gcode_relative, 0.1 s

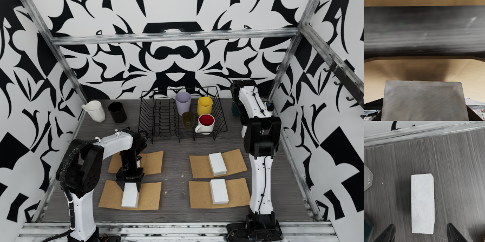R 454 -415 121, -5 -50 -87, -98 19 -5, 56. L 205 172 40, -56 8 -83, -13 -99 0, 58. Camera -101 -44 868, 62 -3 -78, -9 -100 -3

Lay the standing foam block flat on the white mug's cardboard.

T2 G91 G1 X0.0 Y0.0 Z0.0 A0.0 B0.0 C0.0 S52.7
